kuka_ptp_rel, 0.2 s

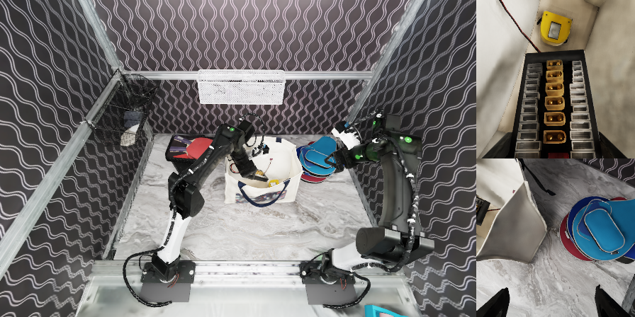R joints -15 86 106 -81 -26 -38, 331 -317 316, 51 32 -80, 50 -87 -2, 74. L joints -36 128 136 -86 18 30, 353 -6 184, -3 -35 -94, -92 -36 16, 68. Camera -123 38 883, 62 0 -79, 0 -100 0

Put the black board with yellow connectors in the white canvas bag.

R: PTP_REL {A1 0.06, A2 -0.17, A3 -0.08, A4 0.33, A5 -0.18, A6 0.26}
R: GRIP(74.3)
L: PTP_REL {A1 -0.96, A2 2.49, A3 -1.92, A4 0.62, A5 -2.80, A6 0.02}
L: GRIP(27.1)
